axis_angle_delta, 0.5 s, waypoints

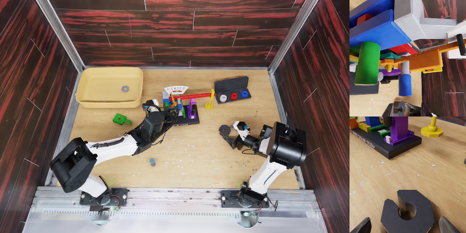R 310 -268 26, 57 76 -32, 80 -61 -1, 72. L 336 -3 180, 79 -52 -33, 6 -46 89, 30. Camera -137 -15 981, 49 2 -87, 2 -100 -1

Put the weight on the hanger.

right position: 0.8 0.5 -0.8; rotation: -0.74 -0.03 -0.67 1.6; gripper: 7.2
left position: 0.0 0.0 0.0; gripper: 3.0
